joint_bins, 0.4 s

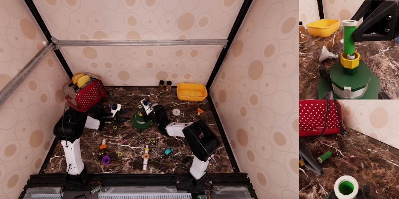R joints 38 101 47 39 -10 -4, 398 -10 151, 70 67 -26, 69 -72 0, 19. L joints -9 119 49 55 71 12, 381 86 105, 17 -98 -8, -98 -17 5, 50. Camera -131 -52 878, 64 -1 -77, -1 -100 1

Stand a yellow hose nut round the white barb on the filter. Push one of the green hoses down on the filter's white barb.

128 128 128 127 128 128 21 129 145 133 153 131 113 143
